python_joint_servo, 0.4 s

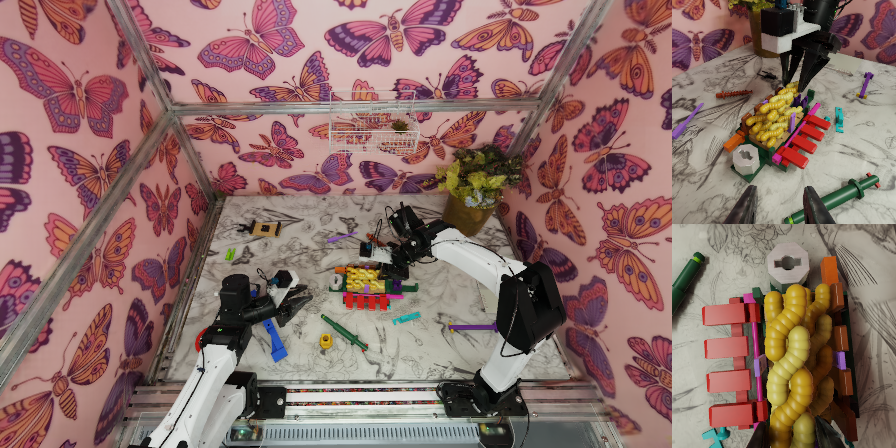R joints 28 102 79 -50 -21 -52, 313 -63 121, 5 46 -89, 99 -12 0, 26. L joints -5 44 20 -5 53 22, 220 150 180, 47 -84 -28, -87 -49 2, 32. Camera -120 61 885, 63 1 -78, -1 -100 -2
right.servo_j([0.496, 1.777, 1.377, -0.879, -0.374, -0.912])
right.gripper.move(0.026)
left.servo_j([-0.081, 0.776, 0.355, -0.081, 0.917, 0.390])
left.gripper.move(0.032)

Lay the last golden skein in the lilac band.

right.servo_j([0.495, 1.791, 1.371, -0.838, -0.419, -0.945])
right.gripper.move(0.000)
left.gripper.move(0.031)
